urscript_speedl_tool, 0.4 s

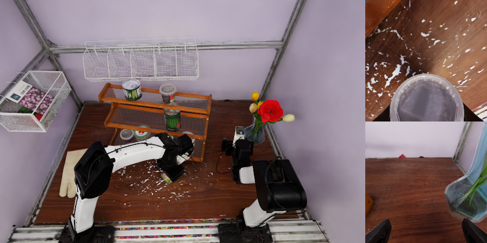R 255 766 532, 14 34 93, 99 -7 -13, 92. L -53 804 372, 2 100 1, 67 0 -74, 61. Camera 871, 0 76 65, 100 0 0

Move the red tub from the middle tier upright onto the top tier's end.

speedl(in_tool([0.000, 0.000, 0.000, 0.00, 0.00, 0.00]), a=5) # right
rq_move(0) # right
speedl(in_tool([0.096, -0.024, -0.184, 0.04, 0.63, -0.17]), a=5) # left
rq_move(99) # left
